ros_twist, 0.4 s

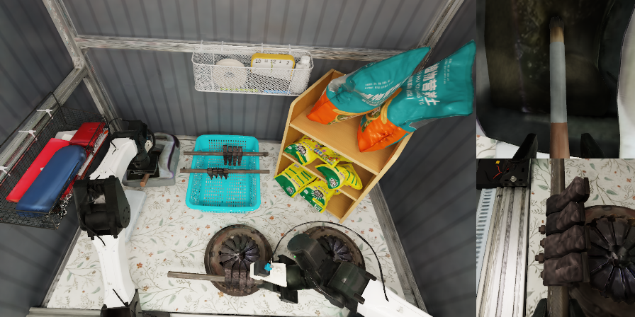R 106 -53 144, -1 73 -68, 100 -2 -3, 16. L 485 392 87, 20 14 -97, 10 -99 -12, 35. Camera -47 17 871, 62 2 -78, 6 -100 2

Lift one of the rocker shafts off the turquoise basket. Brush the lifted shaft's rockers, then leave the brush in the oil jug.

right_twist: {linear: {x: -0.006, y: 0.000, z: -0.028}, angular: {x: 0.02, y: -0.01, z: 0.01}}
right_gripper: {position: 0.000}
left_twist: {linear: {x: -0.001, y: 0.000, z: 0.010}, angular: {x: 0.01, y: 0.01, z: 0.00}}
left_gripper: {position: 0.036}
